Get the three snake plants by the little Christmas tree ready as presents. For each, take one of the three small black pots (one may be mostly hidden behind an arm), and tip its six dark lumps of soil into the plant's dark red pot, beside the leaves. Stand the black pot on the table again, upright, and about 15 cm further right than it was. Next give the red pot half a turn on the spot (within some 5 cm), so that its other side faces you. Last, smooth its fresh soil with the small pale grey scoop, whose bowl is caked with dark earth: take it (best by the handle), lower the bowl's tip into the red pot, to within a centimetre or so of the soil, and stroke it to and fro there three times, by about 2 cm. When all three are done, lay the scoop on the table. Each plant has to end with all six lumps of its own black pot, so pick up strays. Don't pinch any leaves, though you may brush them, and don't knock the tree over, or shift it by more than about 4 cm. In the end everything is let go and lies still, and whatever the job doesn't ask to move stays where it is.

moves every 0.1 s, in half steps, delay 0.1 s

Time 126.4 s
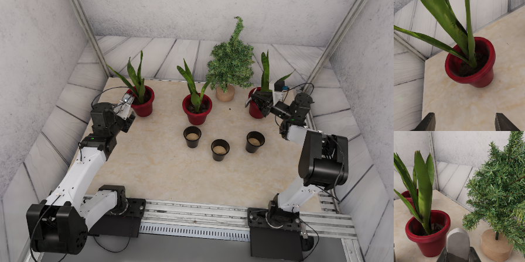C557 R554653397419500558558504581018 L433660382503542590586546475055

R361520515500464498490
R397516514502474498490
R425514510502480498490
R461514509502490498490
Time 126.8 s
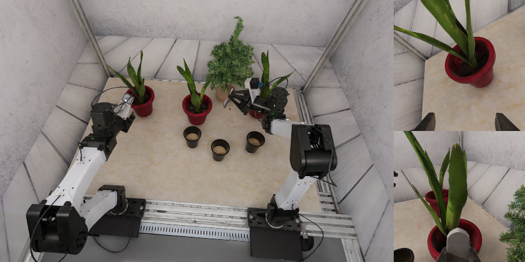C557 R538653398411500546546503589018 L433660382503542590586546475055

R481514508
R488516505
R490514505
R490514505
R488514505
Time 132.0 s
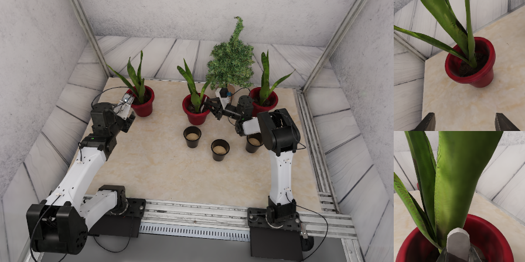C557 R516678408411500546546500589018 L433660382503542590586546475055

R484496475494494498490
R492500495492490499490
R501500510490490497490
R506498522492490499490
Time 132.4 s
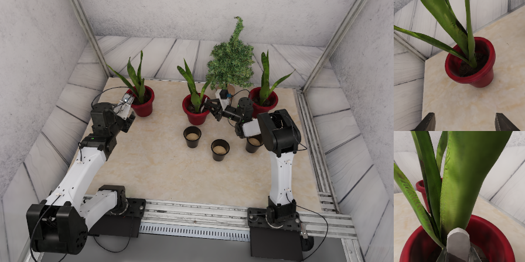C557 R516677408411500546546501589018 L433660382503542590586546475055

R513498531494492498490
R512498525498496500490
R511494517500500500490
R502492494
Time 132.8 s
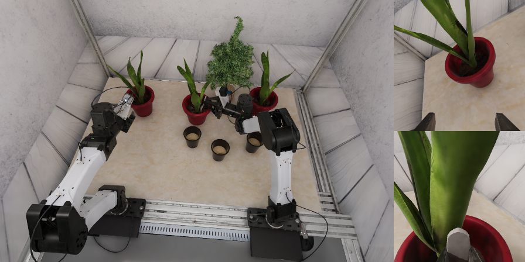C557 R516677410410501543543502590018 L433660382503542590586546475055

R492492479
R487494469
R487494465
R486494473496496498490
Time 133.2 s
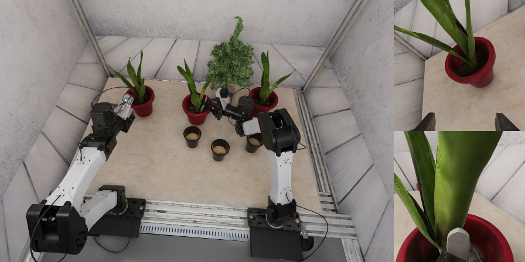C557 R516678408412499547547500588018 L433660382503542590586546475055

R486498479494492496490
R494498498492490497490
R501498514492490497490
R506498524492490497490
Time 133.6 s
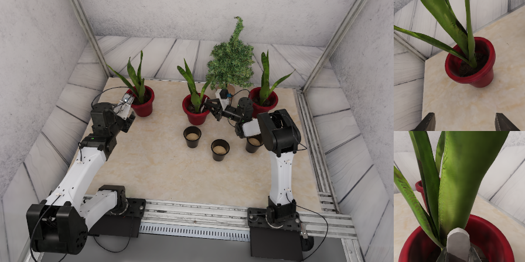C557 R516677408411500546546501589018 L433660382503542590586546475055

R512496529496494498490
R512498519
R509494509502500500490
R497494488
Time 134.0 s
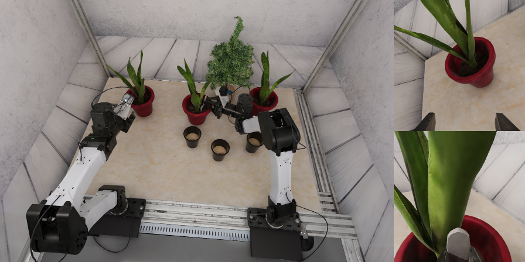C557 R516677410410501544544502590018 L433660382503542590586546475055

R490492473
R489494467
R485494465500498498490
R486496475496494498490
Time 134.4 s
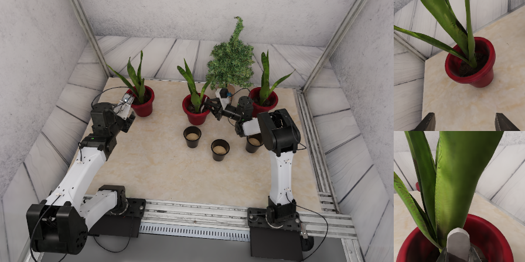C557 R516678408412500547547500588018 L433660382503542590586546475055

R489498483494490496490
R496498502492490497490
R503498518492490499490
R508496523494490498490
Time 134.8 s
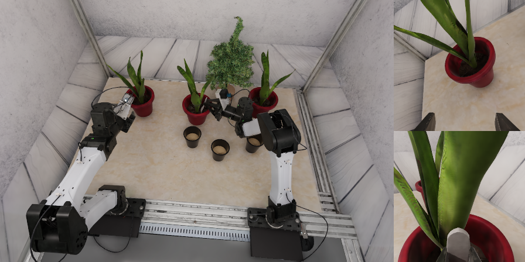C557 R516677408411500546546501589018 L433660382503542590586546475055

R512496527498494498490
R509498515
R504496504
R499492492496500498490
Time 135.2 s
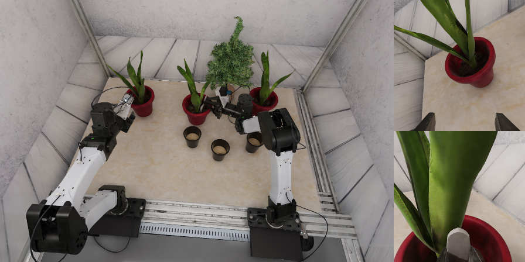C557 R516677410410501544544502590018 L433660382503542590586546475055

R497490484494500498490
R503462482492500497490
R509434483490498497490
R516398481494496498490
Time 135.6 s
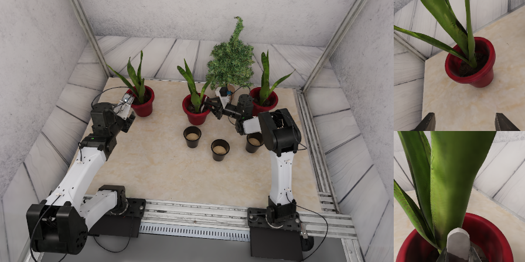C557 R516677408410504544544506589018 L433660382503542590586546475055

R526370478
R536370477508498501490
R547382480512500501490
R539422487510500501490
